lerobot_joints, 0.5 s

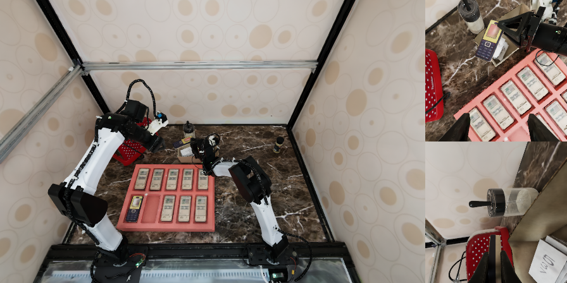R joints 37 128 78 36 9 90, 515 38 124, 87 43 -23, -19 -14 -97, 14. L joints -14 100 110 -73 12 22, 379 170 269, 38 -30 -88, -64 -77 -1, 64. Camera -129 -55 885, 64 -1 -77, -1 -100 0
{"right_j1.pos": 36.6, "right_j2.pos": 127.6, "right_j3.pos": 78.2, "right_j4.pos": 35.8, "right_j5.pos": 9.3, "right_j6.pos": 89.9, "right_grip.pos": 15, "left_j1.pos": -14.2, "left_j2.pos": 99.8, "left_j3.pos": 109.9, "left_j4.pos": -73.5, "left_j5.pos": 11.5, "left_j6.pos": 21.8, "left_grip.pos": 68}

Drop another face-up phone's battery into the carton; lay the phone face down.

{"right_j1.pos": 36.5, "right_j2.pos": 127.8, "right_j3.pos": 77.9, "right_j4.pos": 36.0, "right_j5.pos": 9.5, "right_j6.pos": 75.6, "right_grip.pos": 0, "left_j1.pos": -14.2, "left_j2.pos": 99.8, "left_j3.pos": 109.9, "left_j4.pos": -73.5, "left_j5.pos": 11.5, "left_j6.pos": 21.8, "left_grip.pos": 68}
